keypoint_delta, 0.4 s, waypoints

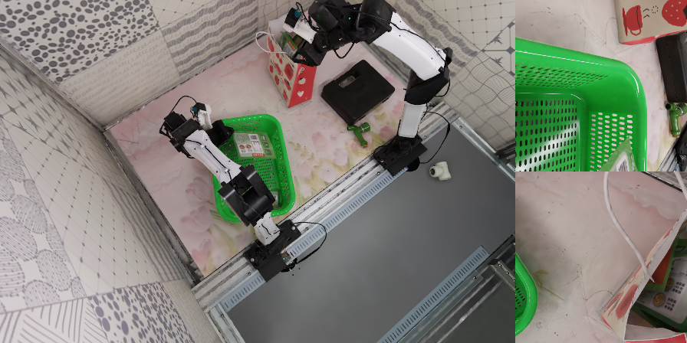R 127 696 592, -52 80 31, 46 -5 89, 39. L -85 855 413, 56 62 55, 66 -74 16, 0. Camera 1033, 1 95 31, 100 -1 0

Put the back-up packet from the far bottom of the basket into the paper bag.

R478501437506507481446466494 L482502561514469511535466503
